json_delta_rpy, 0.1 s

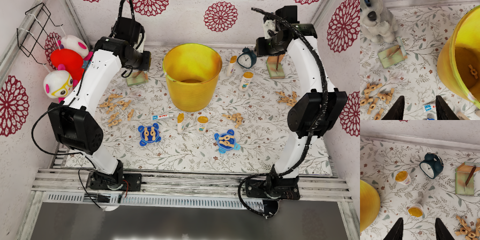R 492 -251 248, 59 12 -80, 17 -99 -3, 37. L 400 213 249, 56 -11 -82, -14 -99 5, 39. Camera -190 34 873, 49 3 -87, 5 -100 -1

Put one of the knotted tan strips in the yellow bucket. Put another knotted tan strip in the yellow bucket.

{"right": {"position": {"x": -1.4, "y": -23.4, "z": -15.9}, "rotation": {"roll": -0.7, "pitch": 2.4, "yaw": -1.4}}, "left": {"position": {"x": -7.6, "y": 10.1, "z": -17.9}, "rotation": {"roll": 0.9, "pitch": 3.3, "yaw": 0.3}}}
